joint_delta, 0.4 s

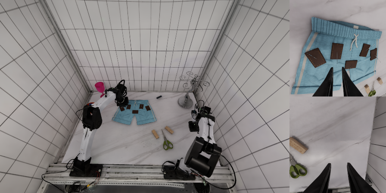R joints -28 81 60 -54 -2 -27, 261 -435 106, 24 -8 -97, -2 -100 7, 38. L joints -20 138 126 -61 9 -31, 496 99 70, 21 -25 -95, 14 -95 28, 18. Camera -124 -89 880, 67 2 -74, 2 -100 -1

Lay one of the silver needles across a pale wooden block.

R465488494524479518501 L500508505494503501499
